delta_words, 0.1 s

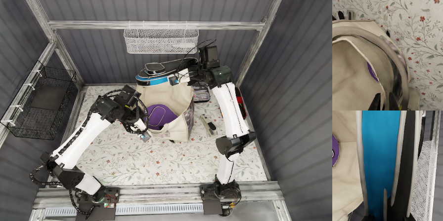R 57 551 601, -65 50 57, -25 -85 46, 26. L -94 683 401, 42 88 23, -73 47 -49, 9. Camera 970, 1 82 57, 100 -1 0

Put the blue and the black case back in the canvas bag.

R left 1 down 7 near 3 cw 1 tipright 3 close 26 L right 0 close 9
